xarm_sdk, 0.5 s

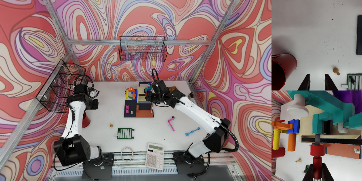R 332 -31 261, 53 43 -73, 3 -87 -49, 12. L 309 347 201, 41 -5 -91, 0 -100 5, 22. Camera -123 65 890, 64 -2 -77, -2 -100 1
right.set_servo_cartesian([332.3, -30.8, 260.9, -146.3, -28.4, -15.7])
right.set_gripper_position(113)
left.set_servo_cartesian([308.8, 347.2, 200.8, 176.8, -23.9, 1.1])
left.set_gripper_position(208)

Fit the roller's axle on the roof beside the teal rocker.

right.set_servo_cartesian([351.6, -28.2, 262.9, -147.8, -26.0, -14.9])
right.set_gripper_position(0)
left.set_servo_cartesian([308.8, 347.3, 200.7, 176.9, -23.9, 1.1])
left.set_gripper_position(215)
